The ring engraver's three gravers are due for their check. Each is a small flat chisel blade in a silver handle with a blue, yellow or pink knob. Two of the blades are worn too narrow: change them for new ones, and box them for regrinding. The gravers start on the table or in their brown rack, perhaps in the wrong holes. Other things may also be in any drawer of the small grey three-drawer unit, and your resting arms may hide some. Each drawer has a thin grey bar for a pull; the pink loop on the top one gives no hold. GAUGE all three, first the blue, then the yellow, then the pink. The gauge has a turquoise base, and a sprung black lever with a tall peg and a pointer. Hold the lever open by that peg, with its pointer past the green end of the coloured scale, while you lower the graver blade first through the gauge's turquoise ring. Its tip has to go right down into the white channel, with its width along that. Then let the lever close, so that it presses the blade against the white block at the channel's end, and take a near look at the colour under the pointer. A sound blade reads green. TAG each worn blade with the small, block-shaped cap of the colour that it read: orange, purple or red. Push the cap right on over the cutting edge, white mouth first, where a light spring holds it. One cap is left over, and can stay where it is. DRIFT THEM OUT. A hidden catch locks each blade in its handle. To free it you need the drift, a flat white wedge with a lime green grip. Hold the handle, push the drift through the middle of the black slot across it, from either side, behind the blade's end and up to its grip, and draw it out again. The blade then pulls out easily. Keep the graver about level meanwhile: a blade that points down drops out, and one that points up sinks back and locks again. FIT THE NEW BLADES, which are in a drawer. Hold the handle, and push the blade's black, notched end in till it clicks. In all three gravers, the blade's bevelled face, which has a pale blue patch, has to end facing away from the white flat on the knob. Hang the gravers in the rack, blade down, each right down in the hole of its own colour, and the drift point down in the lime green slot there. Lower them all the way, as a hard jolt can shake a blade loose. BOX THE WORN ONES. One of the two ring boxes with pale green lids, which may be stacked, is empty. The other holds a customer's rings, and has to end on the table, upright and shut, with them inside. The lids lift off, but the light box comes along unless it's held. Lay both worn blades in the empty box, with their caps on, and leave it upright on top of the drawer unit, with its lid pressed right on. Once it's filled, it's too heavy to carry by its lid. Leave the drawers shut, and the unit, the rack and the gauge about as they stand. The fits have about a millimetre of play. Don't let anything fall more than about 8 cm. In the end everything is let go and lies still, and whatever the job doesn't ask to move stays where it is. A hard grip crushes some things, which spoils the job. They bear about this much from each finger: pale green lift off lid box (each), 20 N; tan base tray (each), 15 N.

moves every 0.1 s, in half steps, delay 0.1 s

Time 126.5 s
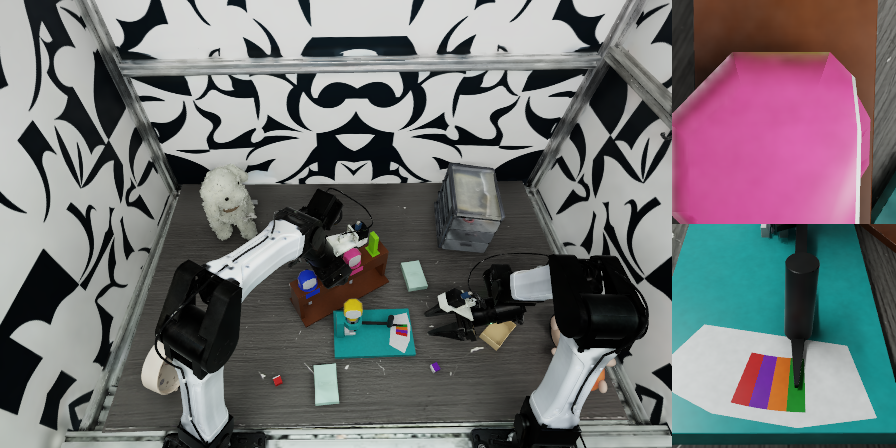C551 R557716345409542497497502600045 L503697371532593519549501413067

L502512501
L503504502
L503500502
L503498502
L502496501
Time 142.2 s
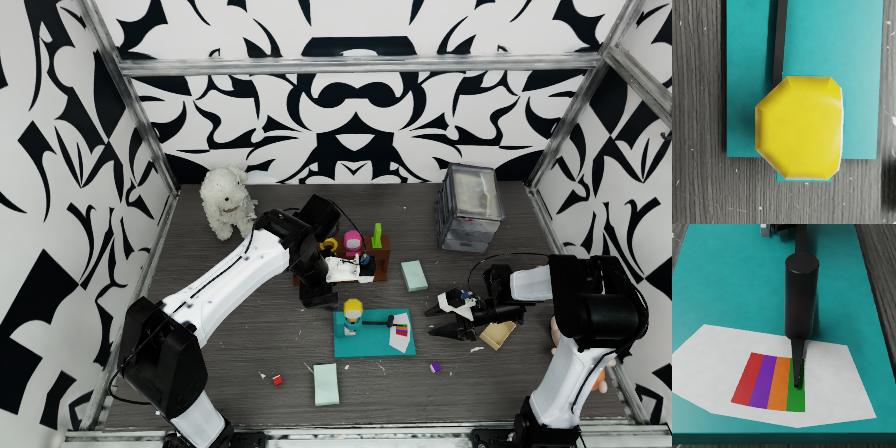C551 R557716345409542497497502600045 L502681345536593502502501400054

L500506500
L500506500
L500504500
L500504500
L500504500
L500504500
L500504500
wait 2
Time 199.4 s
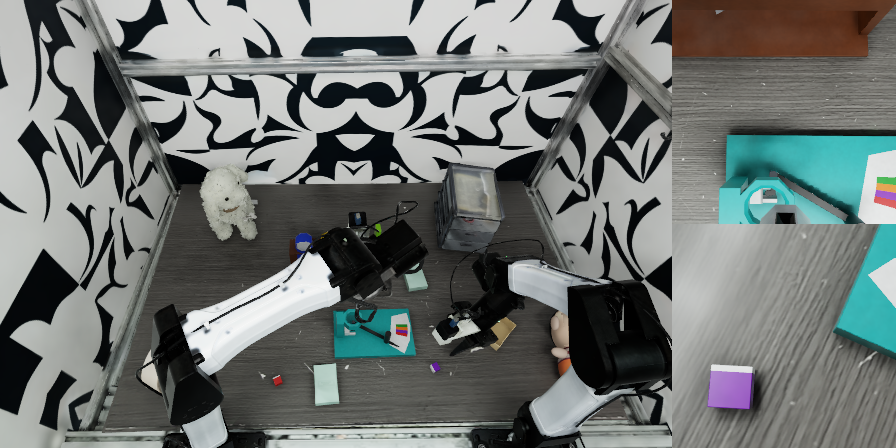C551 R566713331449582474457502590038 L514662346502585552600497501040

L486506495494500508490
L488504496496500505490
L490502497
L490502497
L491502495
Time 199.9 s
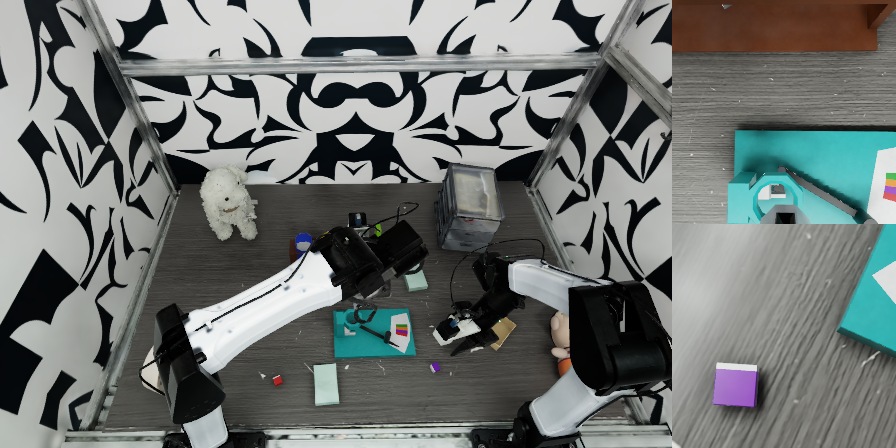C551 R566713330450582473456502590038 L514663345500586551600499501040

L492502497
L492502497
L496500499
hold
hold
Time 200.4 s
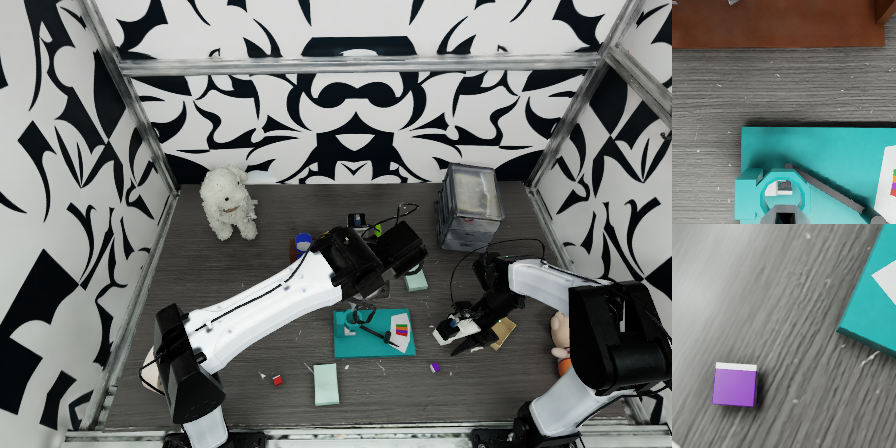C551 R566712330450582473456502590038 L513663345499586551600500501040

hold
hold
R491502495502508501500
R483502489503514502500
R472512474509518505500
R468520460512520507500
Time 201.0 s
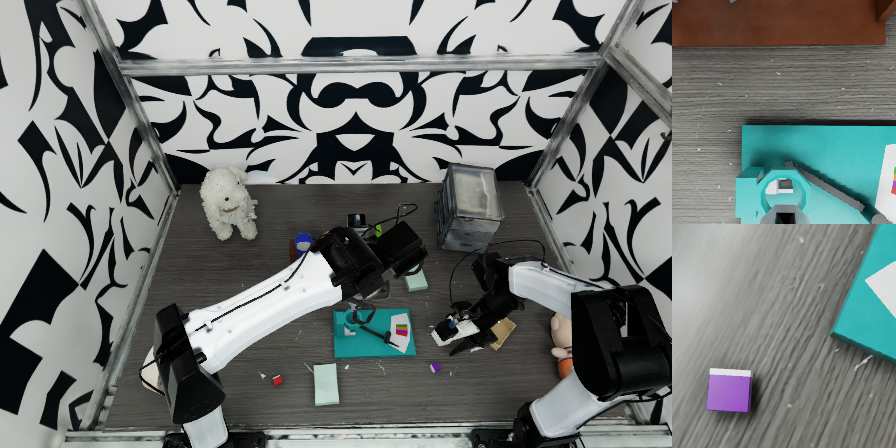C551 R565712330449583477458500591038 L513663344499586550600500501040

R470530464511516509500
R476534482511512509500
R484528495507510508500
R488522496502508507500
R491510498501506506500
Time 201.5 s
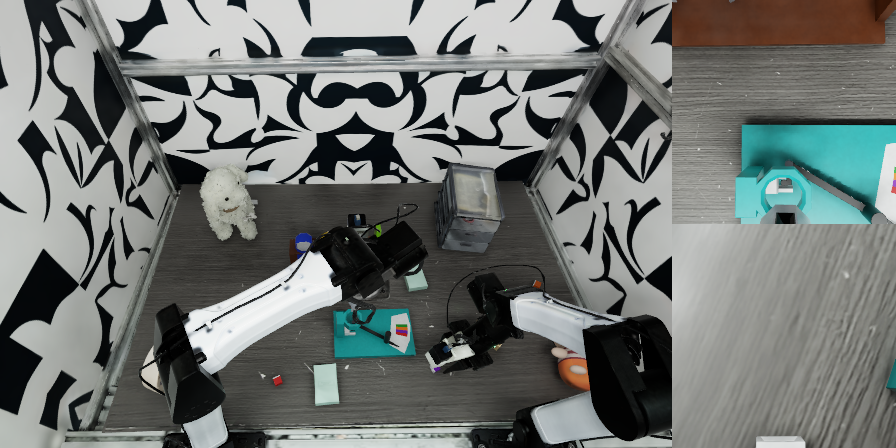C551 R562717322448584484462494592038 L513663344499586550600500501040

R491506498499504507500
R492504497498504506500
R492504494498504506500
R492510494494502505500
R491516493489502504500
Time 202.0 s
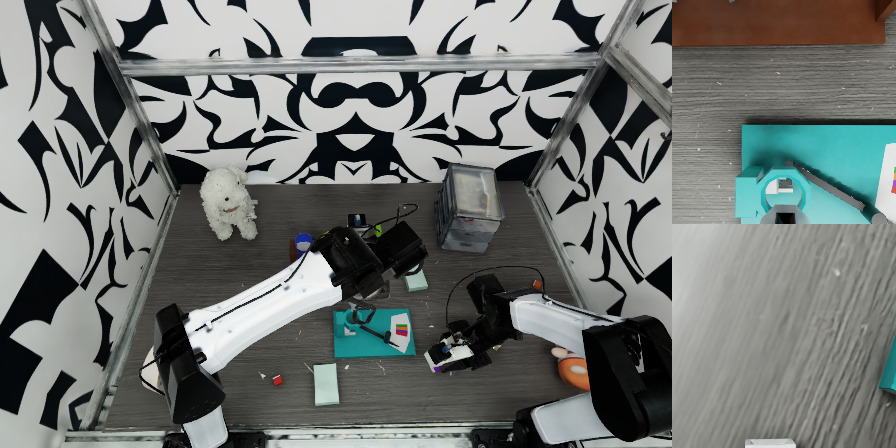C551 R562718323447584486463493593038 L513663344499586550600500501040

R492520491488500503500
R491522493486500502500
R491520495487500500500
R488518499487500500500
R490510503492500501500
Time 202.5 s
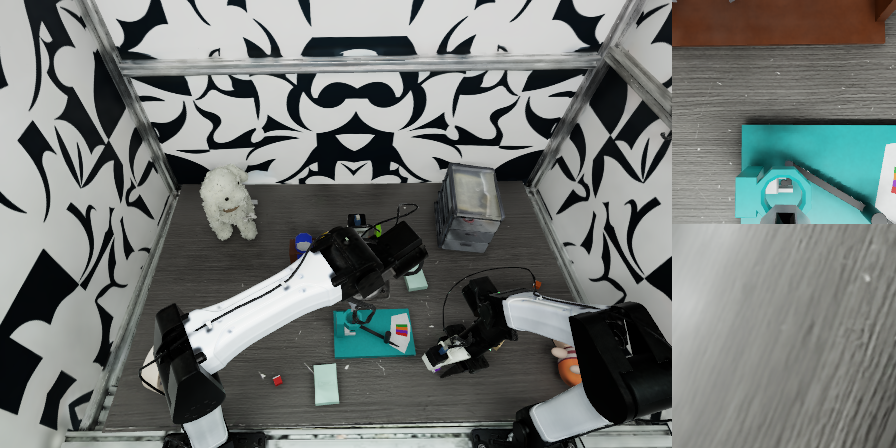C551 R561721321448583479462499592038 L513663344499586550600500501040

R492504507
R495502506
R495502506
R494502505
R495502504
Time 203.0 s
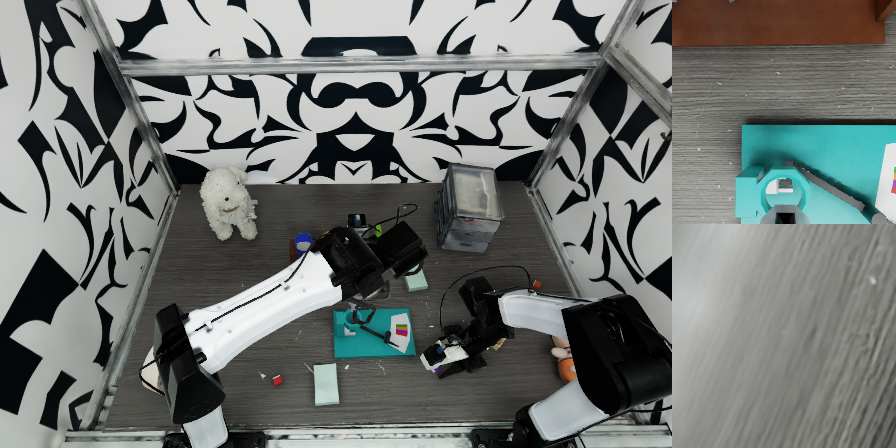C551 R560722321449583477461502592038 L513663344499586550600500501040

R496500502
hold
hold
hold
R500500500500500500489
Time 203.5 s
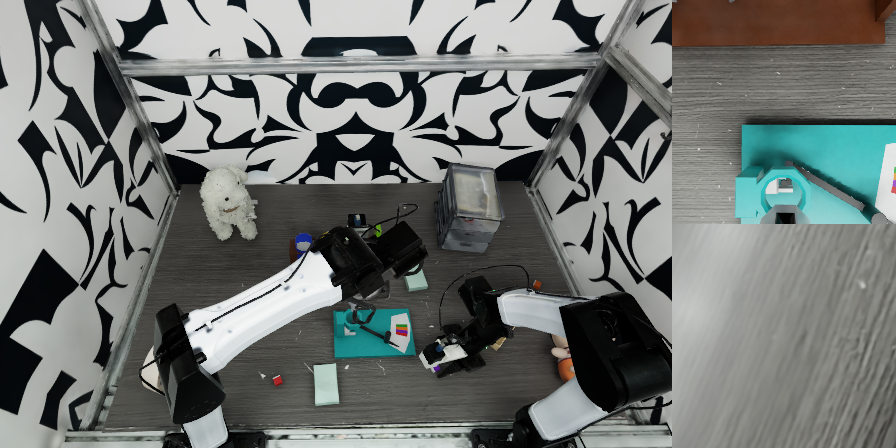C551 R560722322448582477462502592038 L513663344499586550600500501040

R500500500500500500489
R500500500500500500494
hold
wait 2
R502500501500500500493
R502500501500500500493
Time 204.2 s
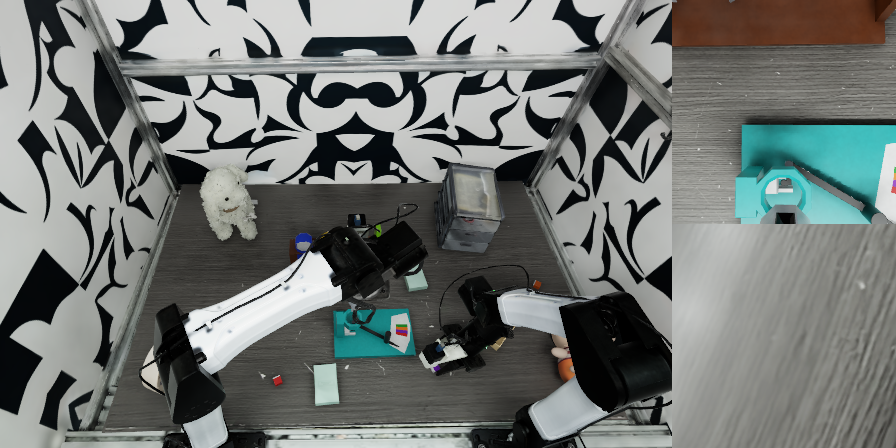C551 R560722322448582477462502593026 L513663344499586550600500501040

R500500500500500500491
R501500498500500500494
R501500498500500500481
R501500498500500500483
R501500498500500500484
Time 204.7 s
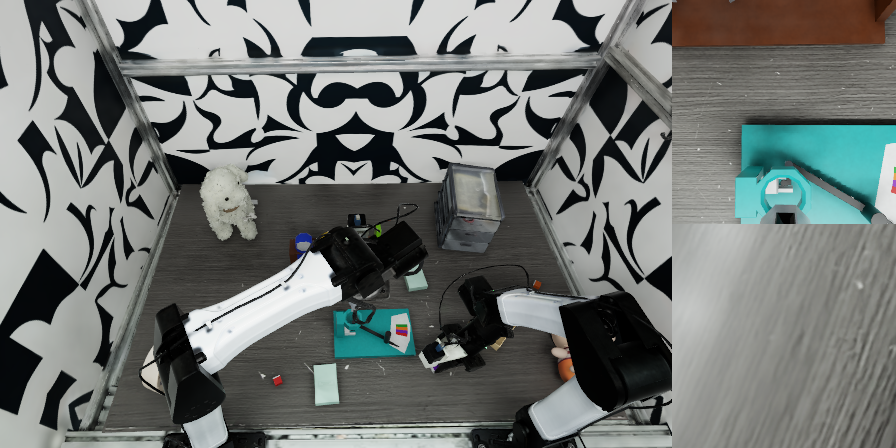C551 R560722322448582477462502593016 L513663344499586550600500501040

R501500498500500500484
R501500498500500500484
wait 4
R504496495 L509496505502494484490
R506492492496500499490 L519490512505490468490
R511476493 L517482521509480439490
R515458494 L509480527510472419490
R512434517508500499490 L498476532511468405490
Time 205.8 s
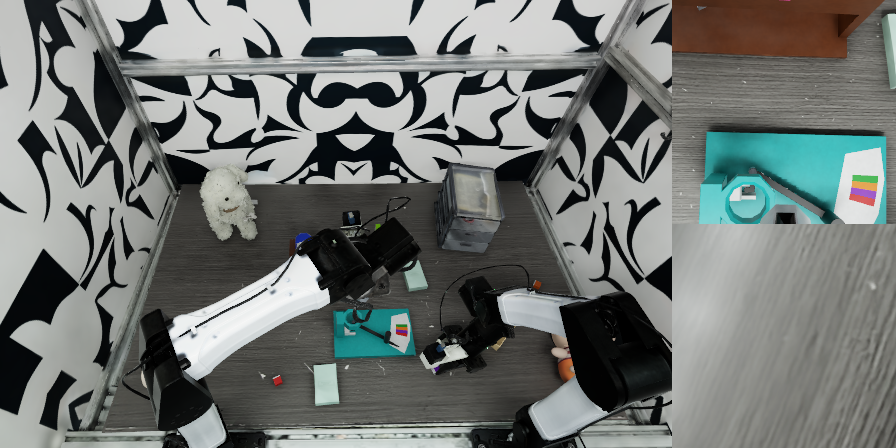C551 R560722321448582475462504593016 L515661345509584553599488503040

R509420535520500500490 L505466536514468394490
R492402562548502504490 L511462539518474392490
R480392581568504507490 L512456540522478390490
R465376597590504512490 L513450538526486391490
R453364616603506517490 L512440537532490391490
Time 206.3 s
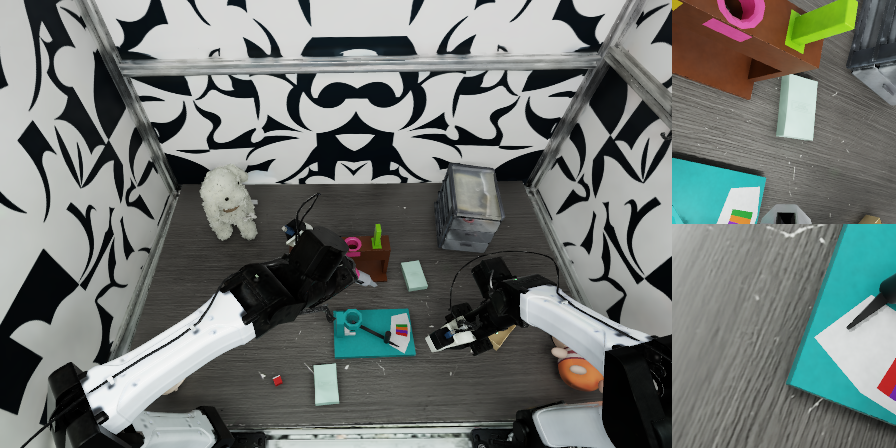C551 R559704330443582497464478590016 L506659349542563565572433519040

R447352626611510523490 L509432535537498394490
R447344631613512530490 L504424531541502395490
R449338625613512537490 L499430527542506406490
R451330619614512543490 L496434522543508415490
R452322610614510548490 L499446514538510435490
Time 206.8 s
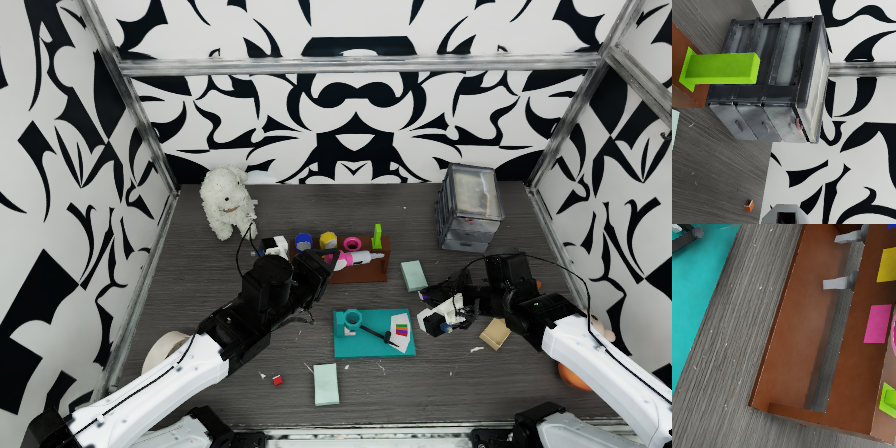C551 R549680348431557544473423558016 L502659355559525577526404511040

R453312603618510554490 L498454509531508451490
R455342587599506549490 L505464504523508467490
R458372574580504544490 L504480501514508478490
R463404547555502533490 L506488499510506487490
R469426524537500524490 L503494500507506491490
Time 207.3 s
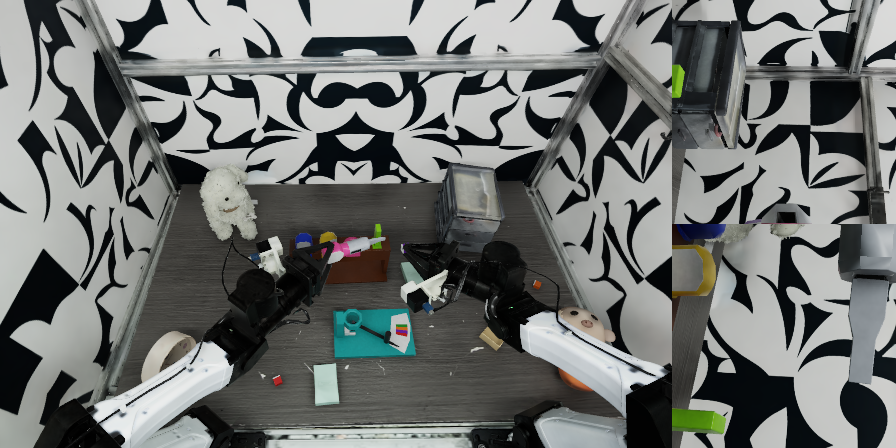C551 R538665365422515561493401515016 L500655357563504578506400500040

R479436507526502518490 L504498498506506492490
R486446505522504514490 L504500498505506494490
R495454509516506512490 L504502498504504495490
R500460510514506511490 L504504498504504495490
R503464512513508510490 L503502500504504495490
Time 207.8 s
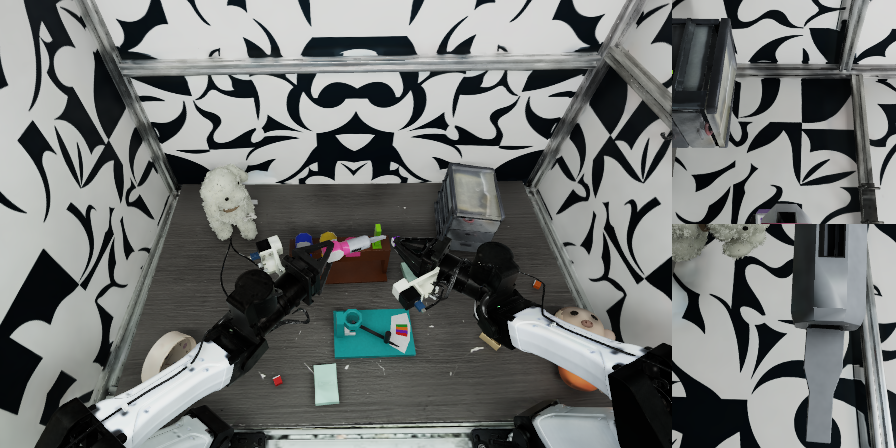C551 R534661365419506558497400506016 L501655357563502577504400499040

R503464512513508510490 L503496500504502495490
R503464512511508509490 L501488498504502495490
R504466511511508509490 L501488498
R503468510511506509490 L501492498
R501472508509506507490
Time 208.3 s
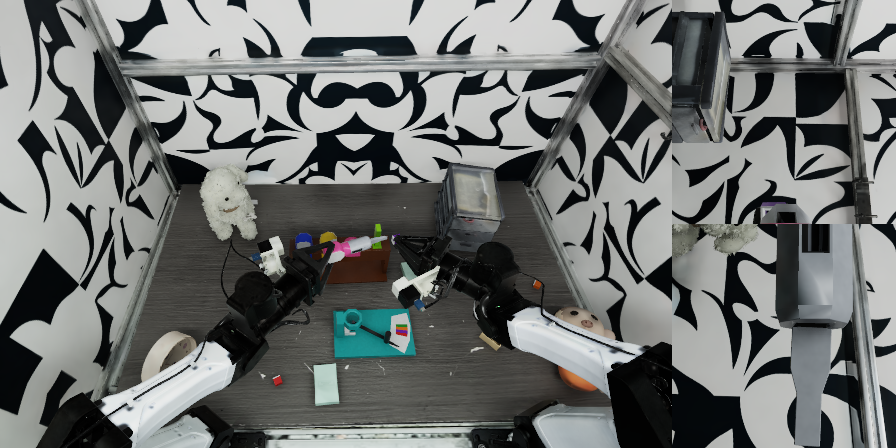C551 R534659366420503559499400504016 L501655357565499576502400498040

R502480507506504505490
R502486504
R502492501
hold
hold
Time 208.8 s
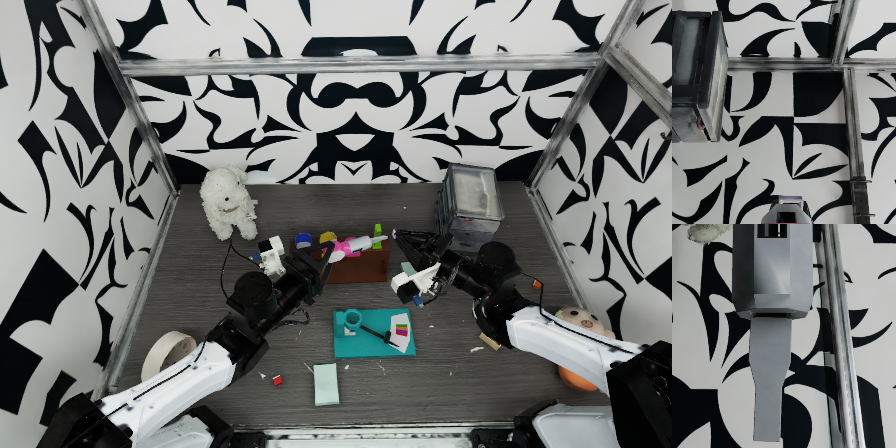C551 R534656367421499561502400501016 L501655357565499576502400497040

hold
R497502498
R492504497498496499490
R491506495
R489510494
R491510495
R492510497
R497508498
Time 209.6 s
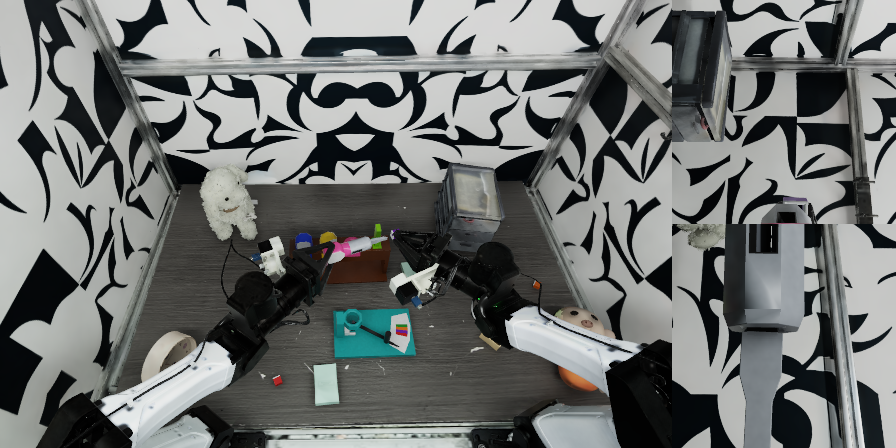C551 R533656366420499560502400501016 L501655357565500576502400498040

R497508498
R497508498
R497508498
R498508499
R498508499
R498506499
R498504499
R501504498
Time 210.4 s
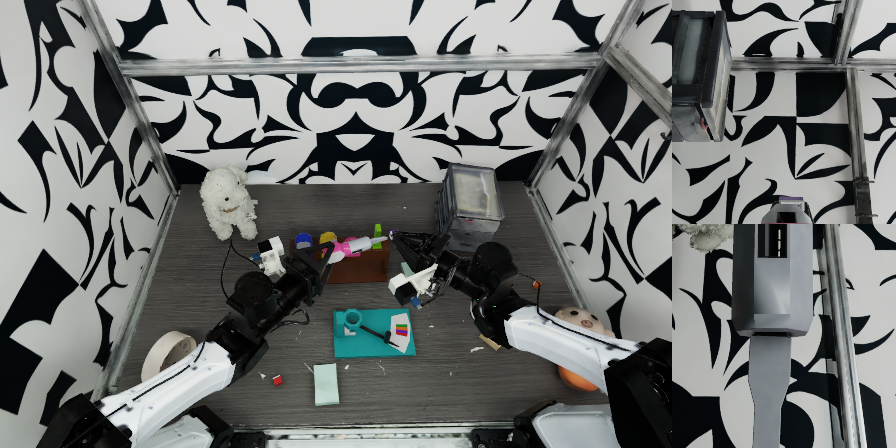C551 R532657366420499560502400501016 L501655357565500576502400498040

R501504498
hold
hold
R501504498
R501504498
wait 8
R498500499
R497500498498498499490
R497502498
R495502496
R495502496
R495500496
R492502497
R491502495498496499490
R489500494
R488500496
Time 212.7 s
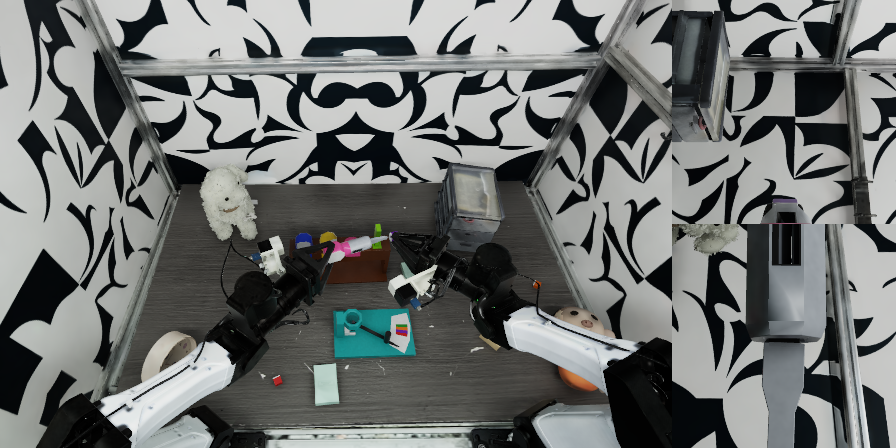C551 R532658366420500560502400502016 L501655357565500576502400498040

R488500496
R487500497
R486500499
R486500499
R484500501500500500490
R484500501
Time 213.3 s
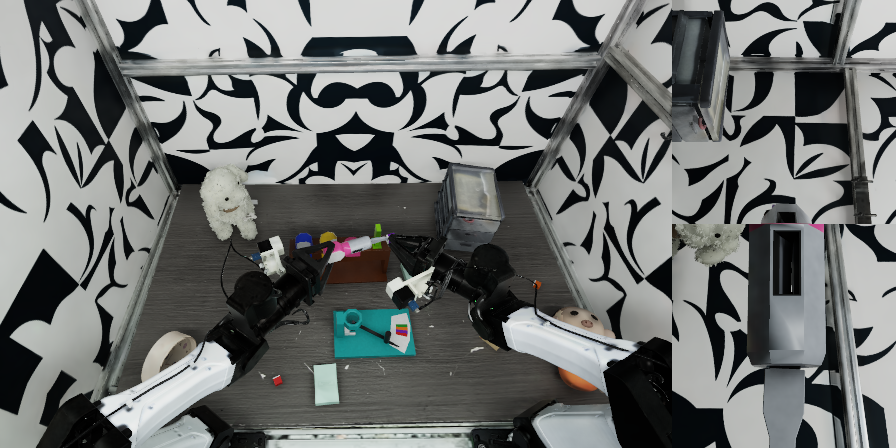C551 R530658364419500558502400502016 L501655357565500576502400498040

R481498498
R482496496
R482496496
R482496496
R481496495
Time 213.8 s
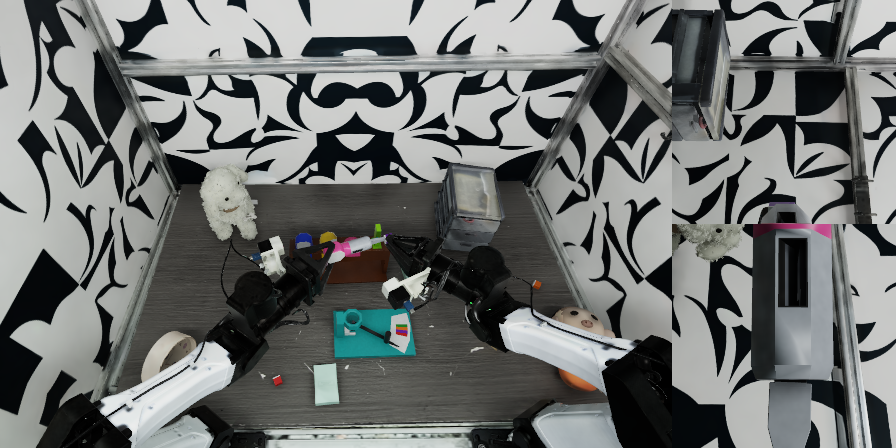C551 R529658365420500560502400502016 L501655357565500576502400498040

R479496494
R478496493
R475496490500492500490
R476496489500492500490
R476496489500490500490
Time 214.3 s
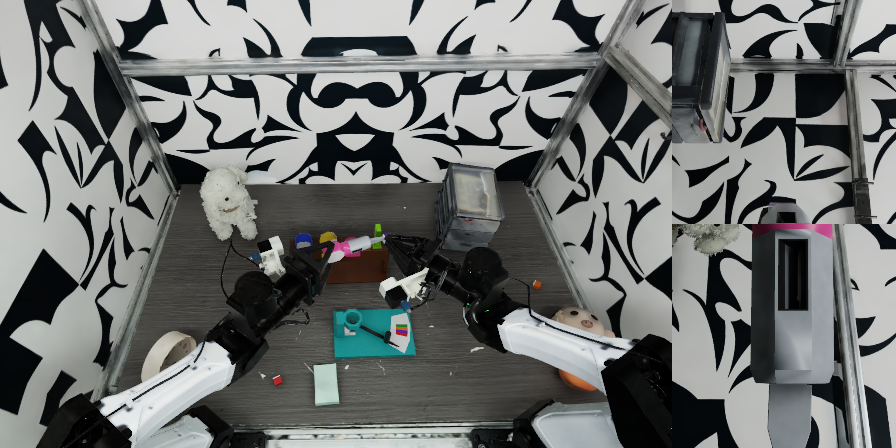C551 R529658365422500562502400502016 L501655357564500577502400498040

R476496489500490500490
R477496487500490500490
R477496487500490500490
R477496487500490500490
R479496488500490500490
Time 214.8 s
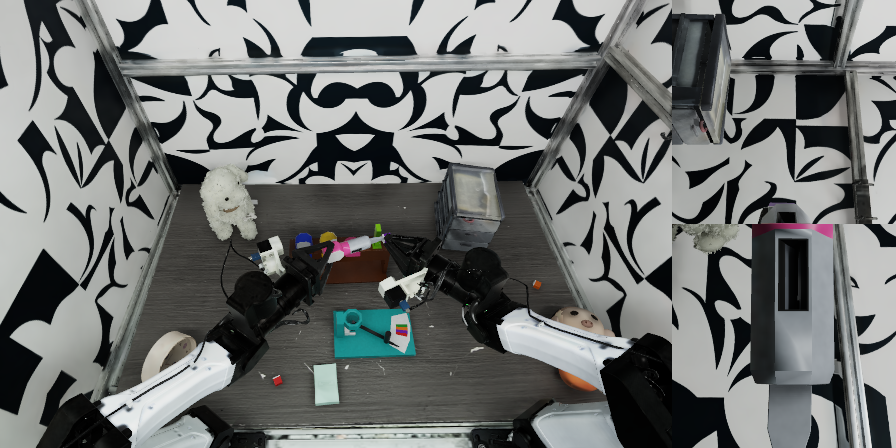C551 R528658365422500562502400502016 L501655357564500577502400498040

R480496487500490500490
R489496491500492500490
R492496491500492500490
R492498491500492500490
R492498491500492500490
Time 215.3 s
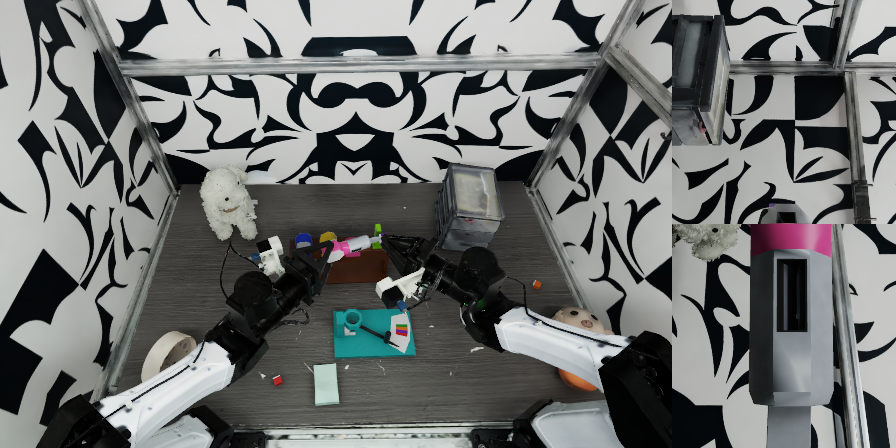C551 R527658365421499561502400501016 L501655357564500577502400498040

R500500500500500500490
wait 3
R501500498500498500490
R502500497500496500490
R505500496
R510500497500494500490
R510500497
R510498500
R510498500
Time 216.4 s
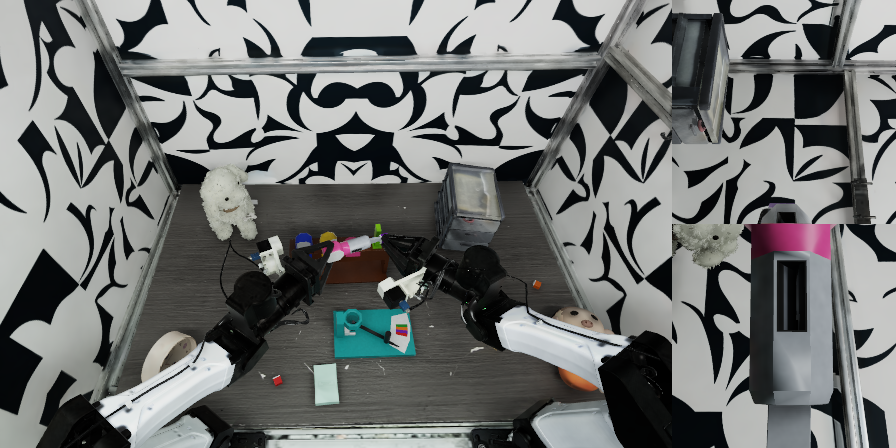C551 R527658364419499559502400501016 L501655357564500577502400498040

R507498501
R507498501
R509498502
R509498502500500500514
R507498501
R507498501500502500517
